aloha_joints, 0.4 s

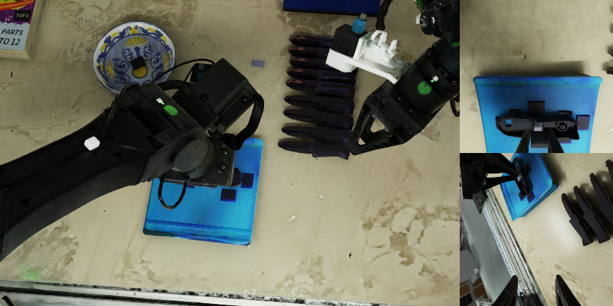R joints 15 104 83 -81 -38 -36, 255 -130 138, -34 56 -76, 59 -50 -63, 39. L joints -45 98 65 -48 -3 -37, 242 72 59, 13 -9 -99, -14 -99 7, 15. Camera 3 2 860, 31 4 -95, 1 -100 -4
[-0.784, 1.706, 1.138, -0.833, -0.045, -0.645, 0.16, 0.263, 1.822, 1.445, -1.420, -0.668, -0.627, 0.42]

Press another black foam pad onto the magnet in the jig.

[-0.787, 1.725, 1.090, -0.763, -0.044, -0.646, 0.00, 0.263, 1.822, 1.445, -1.420, -0.668, -0.627, 0.41]
